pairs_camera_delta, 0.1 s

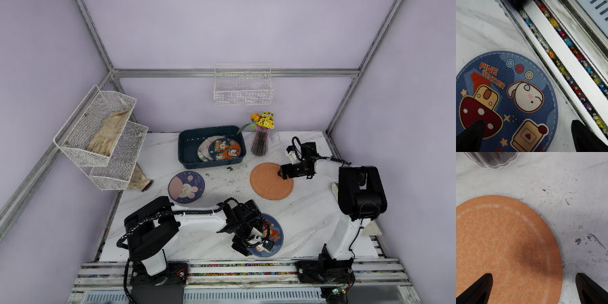R 294 99 1003, -29 23 93, 94 -13 32, 87. L 105 348 785, 49 66 57, -54 74 -40, 87. Camera 877, 0 -64 -77

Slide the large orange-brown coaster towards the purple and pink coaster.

R: position x=-3 y=+11 z=+22 rotation rx=-0.6 ry=-2.0 rz=-1.6 grip=-1 | L: position x=+0 y=+0 z=+0 grip=+1
